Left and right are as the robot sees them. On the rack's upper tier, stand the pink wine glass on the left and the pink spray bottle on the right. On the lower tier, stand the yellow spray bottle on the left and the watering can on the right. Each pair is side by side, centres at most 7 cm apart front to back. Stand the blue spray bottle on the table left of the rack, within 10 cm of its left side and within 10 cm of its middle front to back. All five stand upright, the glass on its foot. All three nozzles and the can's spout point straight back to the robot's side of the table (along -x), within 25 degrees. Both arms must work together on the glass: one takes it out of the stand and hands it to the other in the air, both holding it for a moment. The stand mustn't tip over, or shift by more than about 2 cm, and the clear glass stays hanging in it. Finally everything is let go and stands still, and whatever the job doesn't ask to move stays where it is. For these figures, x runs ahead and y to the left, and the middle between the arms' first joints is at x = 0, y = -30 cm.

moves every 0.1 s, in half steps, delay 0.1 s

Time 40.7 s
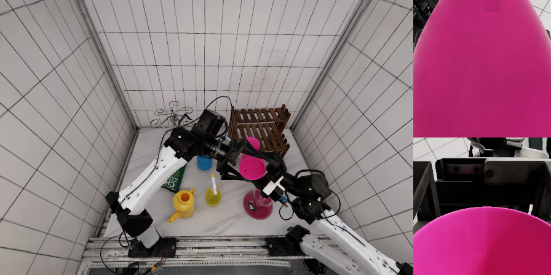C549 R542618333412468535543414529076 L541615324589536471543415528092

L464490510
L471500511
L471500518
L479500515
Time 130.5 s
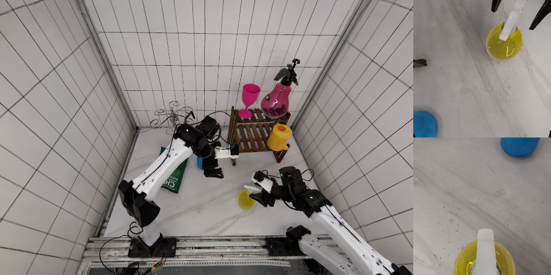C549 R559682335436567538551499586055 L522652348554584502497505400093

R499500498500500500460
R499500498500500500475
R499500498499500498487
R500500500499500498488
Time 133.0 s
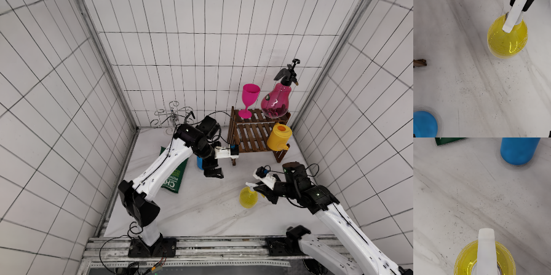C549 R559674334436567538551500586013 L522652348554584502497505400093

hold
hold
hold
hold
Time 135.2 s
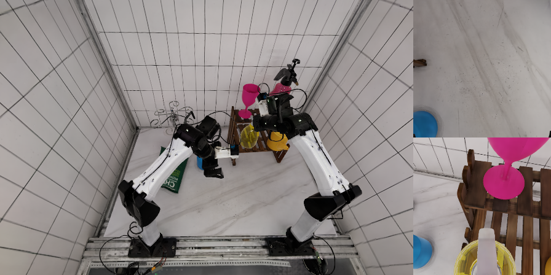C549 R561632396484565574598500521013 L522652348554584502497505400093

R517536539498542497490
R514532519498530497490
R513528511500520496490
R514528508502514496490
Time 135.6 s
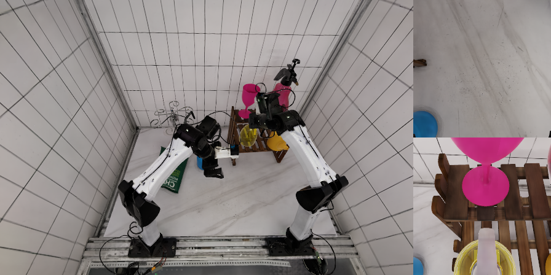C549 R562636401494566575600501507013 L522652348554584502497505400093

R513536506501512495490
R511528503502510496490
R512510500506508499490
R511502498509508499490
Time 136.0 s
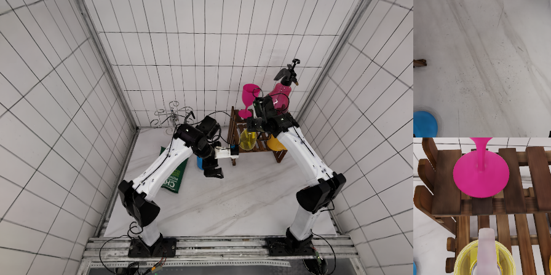C549 R562644403498569572600500504013 L522652348554584502497505400093

R511504498509508499490
R511502498508508498490
R509502499505506497490
R509500499502506496490
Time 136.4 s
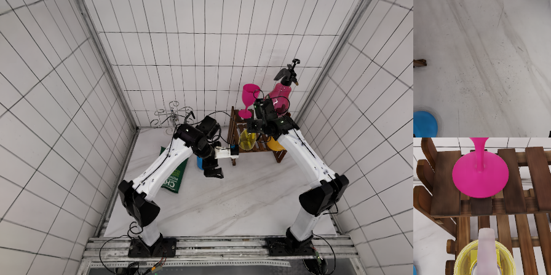C549 R563645403497567574600501503013 L522652348554584502497505400093

R510502496502506496490
R510502496502506496490
R510500496502506496490
R509500495502506496490
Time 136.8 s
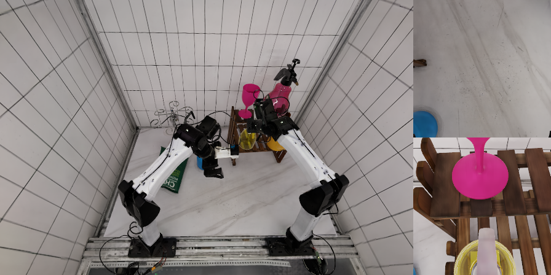C549 R563645403498566575600501503013 L522652348554584502497505400093

R509500495
R507500496
R506500499
hold
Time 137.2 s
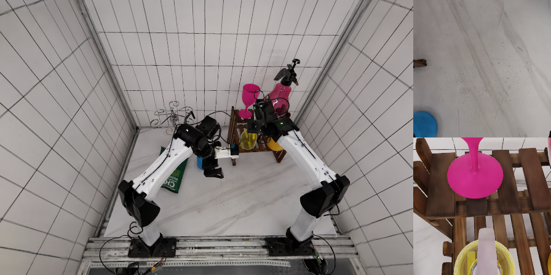C549 R563645402500566575600499501013 L522652348554584502497505400093

hold
hold
hold
R499502498498498501540
R499502498498498501540
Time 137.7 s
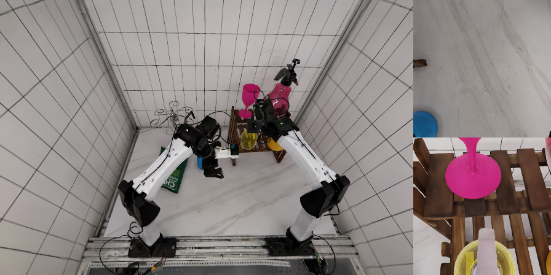C549 R564645402501565576600499500018 L522652348554584502497505400093

R499502498498498501540
R500502500497498499513
R498504501497498499507
R497504499
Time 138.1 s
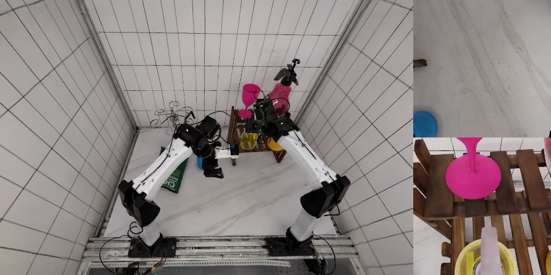C549 R564644402501565576600499500063 L522652348554584502497505400093

R497504499
hold
hold
hold
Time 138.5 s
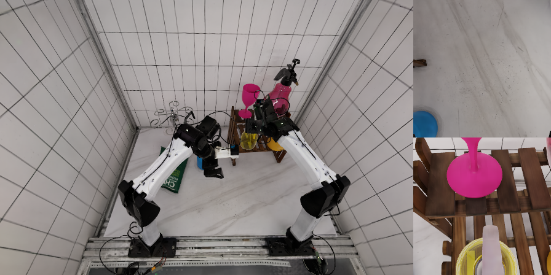C549 R564645402500566575600499501064 L522652348554584502497505400093

hold
hold
hold
hold
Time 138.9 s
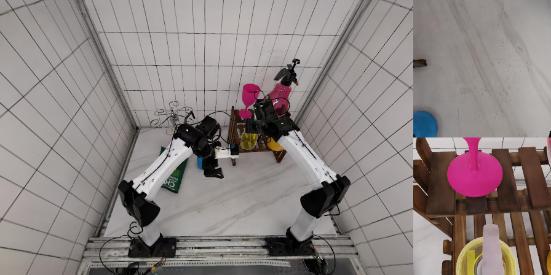C549 R564644402500566575600499501064 L522652348554584502497505400093

R499504503
R499504503
R499504503
R499504503
R499504503
R498504501
hold
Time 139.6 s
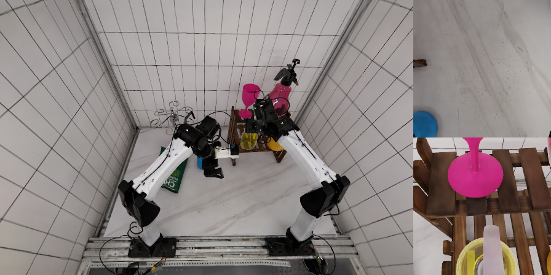C549 R563644402500566575600499501064 L522652348554584502497505400093

hold
hold
R501486486 L484498496500492500500
R501474471502502499500 L466494490500484500500
R503454451 L434492480500468500500
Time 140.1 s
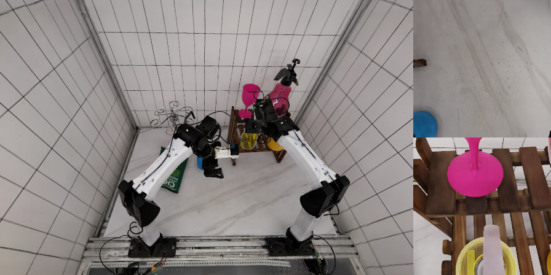C549 R563645402500566575600499501064 L521653348554584502498504400093

R503438432 L408484472503454498500
R505424420507504503500 L385480465507440496500
R507418416511508503500 L377484463509430495500
R495436426513508502517 L372496463509424495500
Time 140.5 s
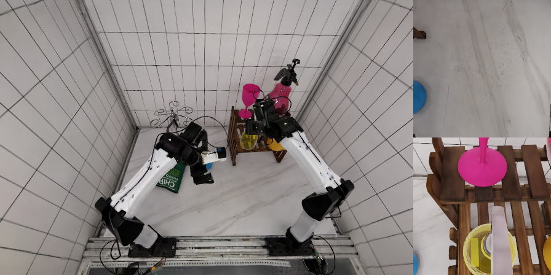C549 R562638394499566575600498503064 L507652341553584512518502402093

R482456436512508500517 L373506465509422495500
R462480449512508500509 L376514466509420495500
R450494456513510499500 L380520465509420495500
R426512463517510501500 L389522467510424496500
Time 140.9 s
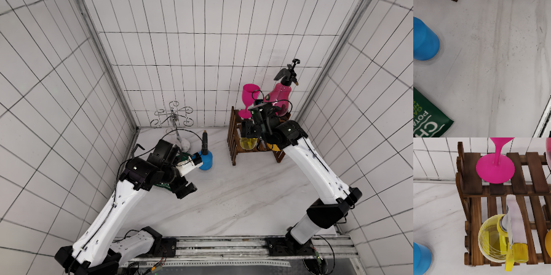C549 R555632385498562578600497504080 L487652331547582533553504415093

R410520471521510504500 L396524468510428496500
R394526480523510507500 L409526474508436498500
R384534491527510509500 L420528476505444497500
R379550497526512508500 L438526484502454499500
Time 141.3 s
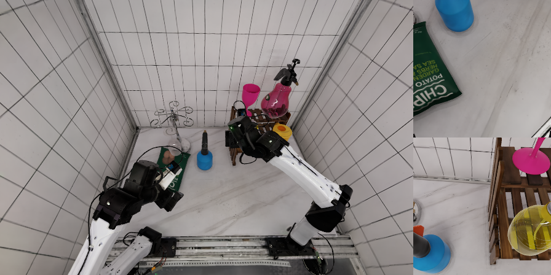C549 R540636379497558581600496507080 L474653325539577551575506434093

R379560497526512508500 L452524487501464502500
R389554498527512509500 L468516494501476502500
R402550497528512511500 L476512498500484504500
R424546502526512512500 L483510503500488504500
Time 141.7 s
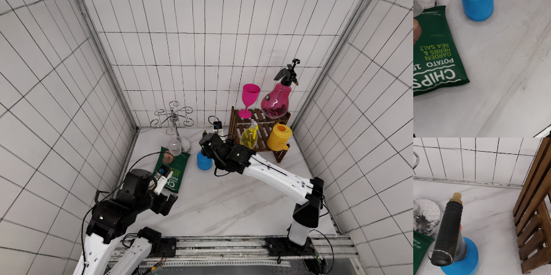C549 R516648376495549587600495508080 L467656321531576557586504448093

R439546507524512513500 L486510504500490504500
R461548517523514511500 L488508503502492503500
R474550523521514511500 L488508503502492503500
R487542522517512508500 L490506504502494503500
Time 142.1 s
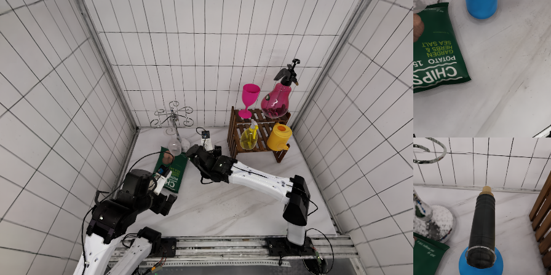C549 R505657377496541591600497506080 L466656321529577557587504451093

R495532519514510508500 L495502503
R501516513512510504500 L498500504
R505506509509508504500
R508504505507506500500 L501498502
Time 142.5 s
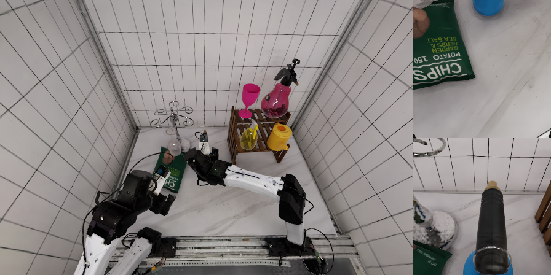C549 R503662379497537593600500503080 L465657322526577558588506453093

R508506502504506500500 L504496502
R510508501502506496500 L504496502
R510508501502506496500 L504496502
R510510501
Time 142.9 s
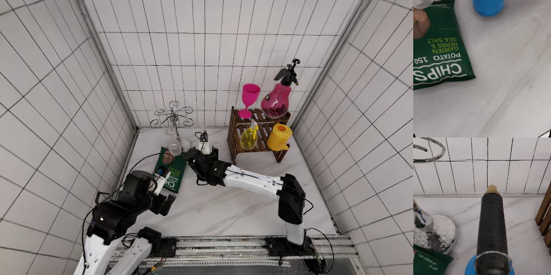C549 R503661379498535594600501502080 L465657322526577558588506453093

R507510500
R503508501
hold
hold
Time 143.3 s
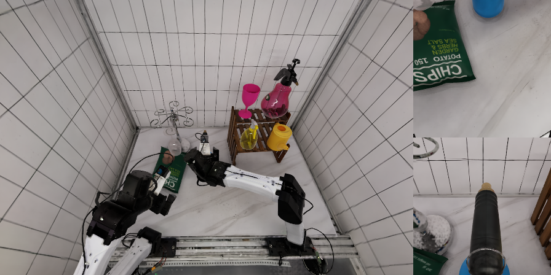C549 R504663380500535594600499500080 L465657322526577559588506453093

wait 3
R499500514
R499502529
R497508542
R496506551
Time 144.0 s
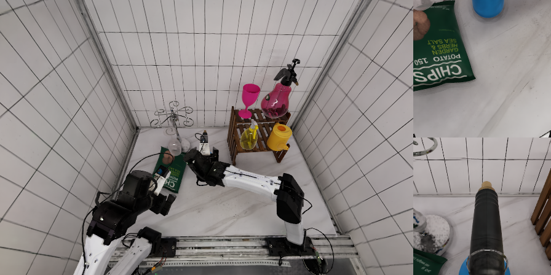C549 R504664381501535594600499499080 L465657322526577559588506453093

R492498545
R488492538502494503500
R485490530502492503500
R486490527502492503500
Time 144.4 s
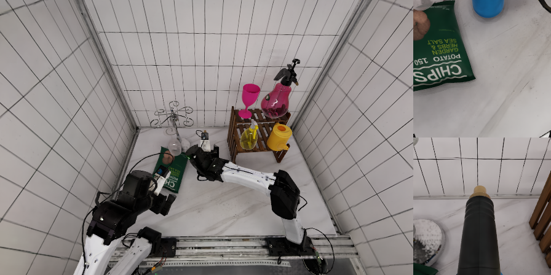C549 R505667388503535594600498497080 L465657322526577559588506453093

R486490527500494504500
R487488522500494504500
R486488520500494504500
R488490519499494503500
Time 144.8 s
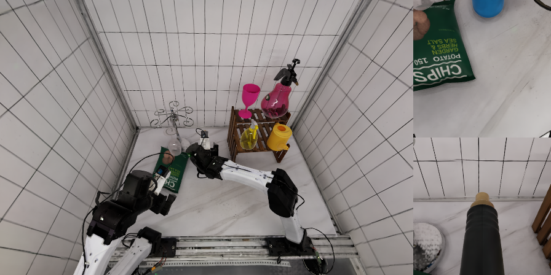C549 R505668391503534594600498498080 L465657322526577559588506453093

R487492522499494503500
R491492520499494503500
R491492512
R491488508502494503500
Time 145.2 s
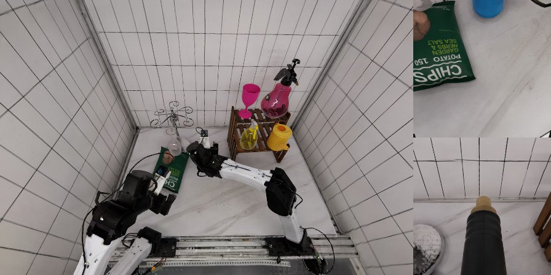C549 R505669393503535594600498498080 L465657322526577559588506453093

R489488505502494503500
R489490505
R490492504
R493494504
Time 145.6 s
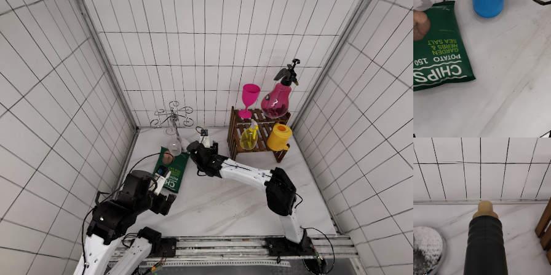C549 R504668394502534594600499499080 L465657322526577559588506453093

R495494503
R498494504
R499494503
R500494500
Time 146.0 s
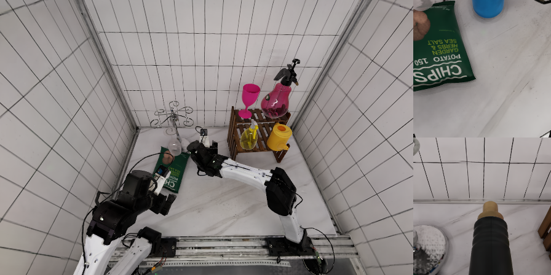C549 R504668394500534594600499501080 L465657322526577559588506453093

R500496500
hold
hold
hold
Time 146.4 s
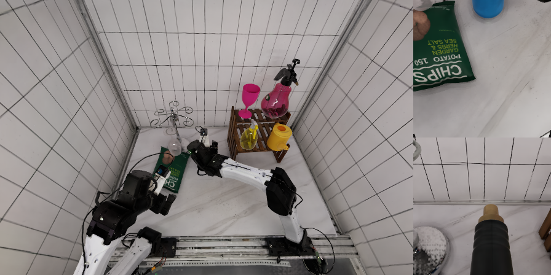C549 R503667394500534594600499501080 L465657322526577559588506453093

hold
hold
R502500499500502500460
R502500499500502500460
R502500499499502498460
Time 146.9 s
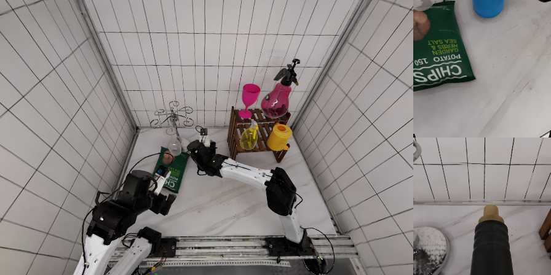C549 R503667394500534594600500501051 L465657322526577559588506453093

R502502499499500498460
R502504499499500498469
R502504499499500498472
R502504499499500498472
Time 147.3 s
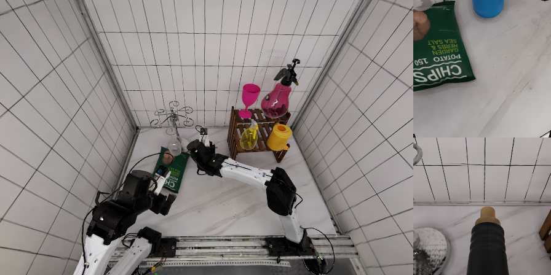C549 R503667394500534594600500501029 L465657322526577559588506453093

R502504499499500498472
R502492499
R502480499
R502466499
R500452500
R498448501
R498450501
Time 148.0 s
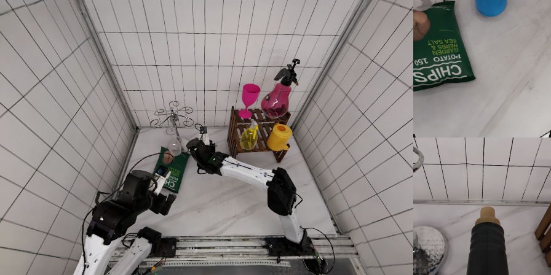C549 R504664394500535594600497501029 L465657322526577559588506453093

R500466500
R500476500
R498482501
R498480501503500505490
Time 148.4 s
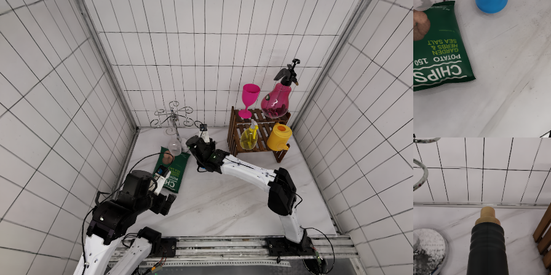C549 R504661394501536593600496501029 L465657322526577559588506453093

R497478502504500507490
R497480502504500507490
R498484501503500505490
R498488501
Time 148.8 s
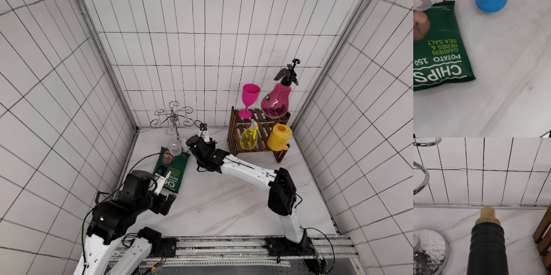C549 R504660394500535593600497501029 L465657322526577559588506453093

R498488501
R498490501
R498490501
R500492500
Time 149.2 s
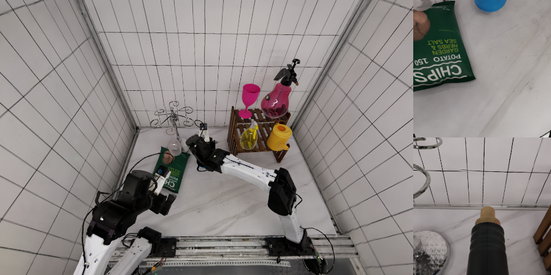C549 R503660394500535594600498501029 L465657322526577559588506453093

R500494500
R500496500
hold
hold
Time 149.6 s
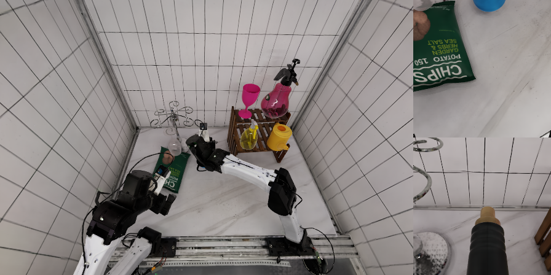C549 R503659394500535594600498501029 L465657322526577559588506453093

hold
R485494488497492499490
R470492474495484499490
R449486454492470498490
R434484437488458496490
R427484427484448493490
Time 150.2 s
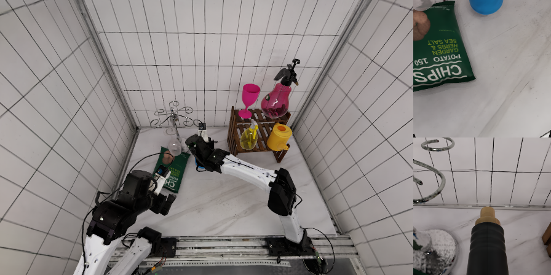C549 R499659392493536593600500507029 L465657322526577559588506453093

R432478427484442493490
R447478441484438493490
R458482451486436492490
R467492462488430491490
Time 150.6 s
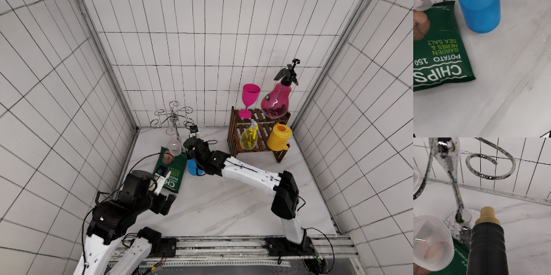C549 R489657383470543585594501533029 L465657322526577559588506453093

R476508468489424490490
R490516480492422491490
R495512484497420495490
R503500475500416500490
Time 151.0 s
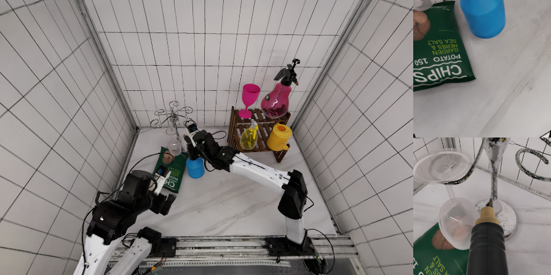C549 R487657381446550568579502561029 L465657322526577559588506453093

R509488464503412505490
R522482447505412509490
R531480436507410512490
R540484419507412515490
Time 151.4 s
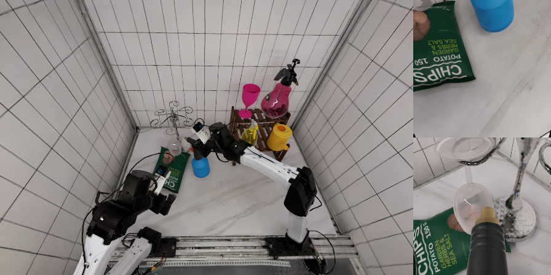C549 R493658382427551545554504584029 L465657322526577559588506453093

R545486412509414518490
R545490405507422519490
R542492404508430521490
R531500413506440522490
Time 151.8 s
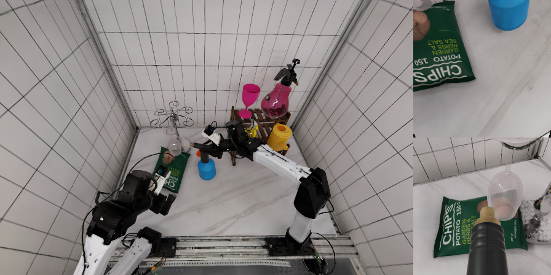C549 R502658374413545519524505597029 L465657322526577559588506453093

R524508424506446522490
R512518443506458517490
R506526456504468514490
R502530466504478510490
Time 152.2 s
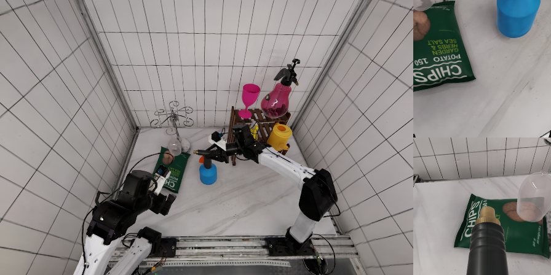C549 R506660367408538503505504600029 L465657322526577559588506453093

R501534471501484509490
R500536477500486507490
R501536478499488505490
R500526481499488505490
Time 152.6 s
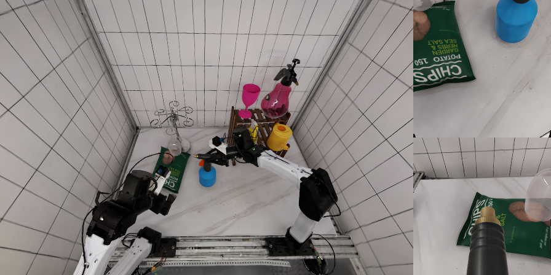C549 R506664366407536500501502600029 L465657322526577559588506453093

R501522483498490504490
R500518481497490502490
R502520480496490500490
R502522480493490500490
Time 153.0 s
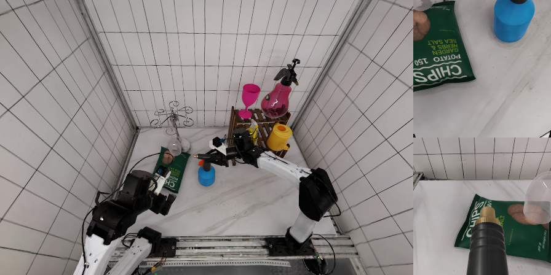C549 R505665366406534501501500600029 L465657322526577559588506453093

R504522479493490500490
R503520482493492500490
R502514487495494499490
R501508495
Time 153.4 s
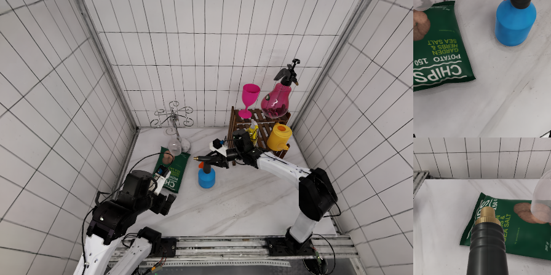C549 R506666364406534497498502600029 L465657322526577559588506453093

R501506497
R500506500
R501506502
R501506502
